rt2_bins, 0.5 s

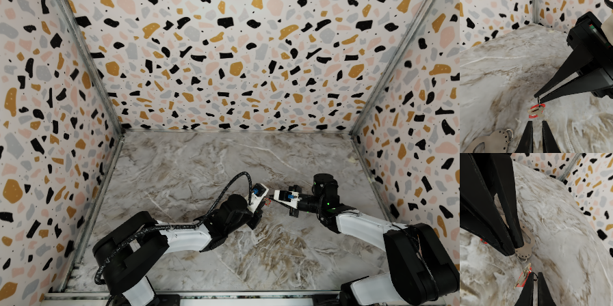R 313 -98 120, 38 84 -39, 88 -20 42, 5. L 289 -54 129, 61 -70 -36, -75 -66 1, 10. Camera -115 75 875, 64 -2 -77, -1 -100 2

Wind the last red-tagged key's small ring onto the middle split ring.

0 127 127 129 132 125 137 252 132 120 128 128 128 128 225
